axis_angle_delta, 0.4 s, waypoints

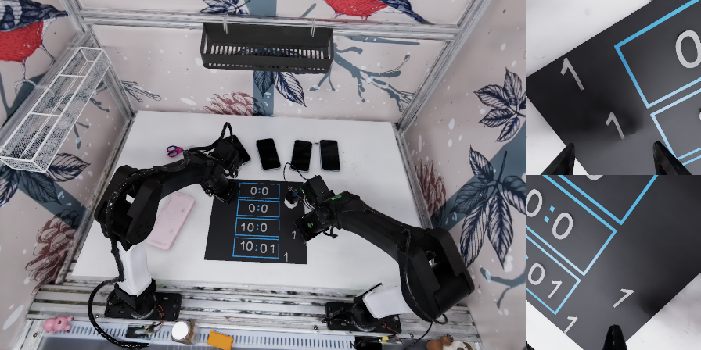R 224 -128 54, 8 31 -95, 60 -77 -21, 0. L 353 118 34, 18 -12 -98, -46 -89 3, 63. Camera -113 -13 872, 55 1 -83, 5 -100 2

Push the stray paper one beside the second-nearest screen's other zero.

right position: -3.8 0.1 0.0; rotation: -0.16 0.23 -0.96 23.7
left position: 0.9 0.5 0.7; rotation: 0.33 -0.94 -0.08 2.7; gripper: 6.4
